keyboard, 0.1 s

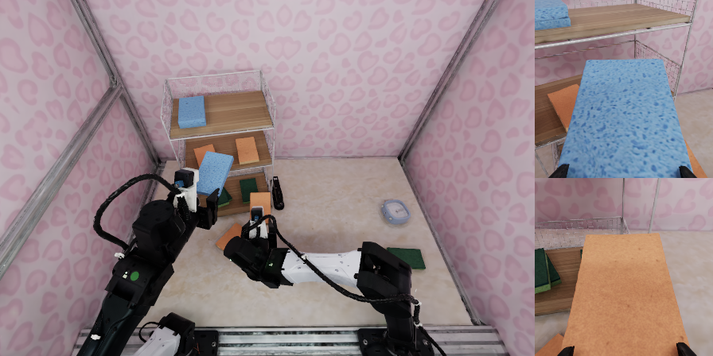R -27 722 422, 1 30 95, 100 -4 0, 54. L -158 513 391, 25 19 95, 97 1 -26, 62. Camera 894, -1 77 64, 100 1 0

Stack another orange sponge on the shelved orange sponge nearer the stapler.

R> a3 r14 w8 i1 q1 x40 L> r7 w11 k1 q2 x41
